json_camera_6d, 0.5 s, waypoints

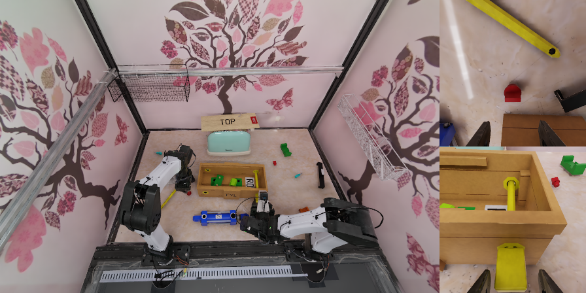R 192 262 850, 7 -44 90, 100 1 -7, 45. L -167 201 882, 2 64 77, -3 -77 64, 45. Camera 888, -1 -64 -77
{"right": {"position": [0.192, 0.262, 0.850], "rotation": [-0.023, -0.898, -0.439, 0.998, 0.009, -0.070], "gripper": 0.045}, "left": {"position": [-0.167, 0.201, 0.882], "rotation": [-1.000, 0.030, -0.005, -0.027, -0.772, 0.635], "gripper": 0.045}}

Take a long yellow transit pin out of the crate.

{"right": {"position": [0.188, 0.258, 0.865], "rotation": [-0.016, -0.908, -0.418, 0.998, 0.008, -0.056], "gripper": 0.046}, "left": {"position": [-0.167, 0.201, 0.882], "rotation": [-1.000, 0.030, -0.005, -0.027, -0.772, 0.635], "gripper": 0.045}}
